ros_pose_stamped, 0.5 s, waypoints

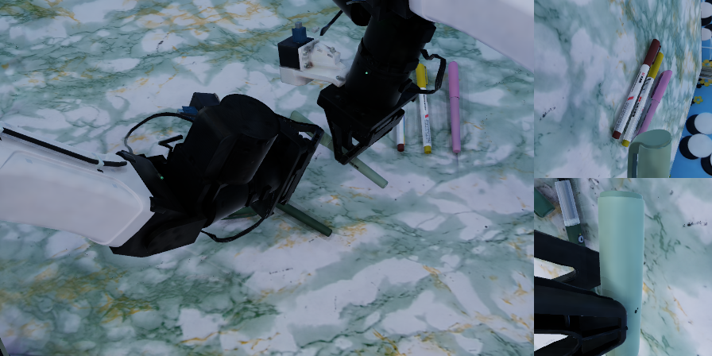R 285 -45 94, -23 18 -96, 76 -58 -29, 10. L 293 1 84, 69 -53 -50, 39 -31 87, 39. Camera -109 9 707, 49 5 -87, 10 -100 0
right_pose: {position: {x: 0.2853, y: -0.0447, z: 0.0939}, orientation: {x: -0.886, y: -0.439, z: 0.065, w: 0.132}}
right_gripper: {position: 0.0102}
left_pose: {position: {x: 0.2935, y: 0.0007, z: 0.0841}, orientation: {x: 0.778, y: 0.378, z: 0.222, w: 0.449}}
left_gripper: {position: 0.0391}

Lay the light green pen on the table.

right_pose: {position: {x: 0.2958, y: -0.0497, z: 0.0899}, orientation: {x: -0.907, y: -0.397, z: 0.061, w: 0.123}}
right_gripper: {position: 0.0000}
left_pose: {position: {x: 0.2691, y: 0.0245, z: 0.1081}, orientation: {x: 0.817, y: 0.303, z: 0.216, w: 0.440}}
left_gripper: {position: 0.0397}
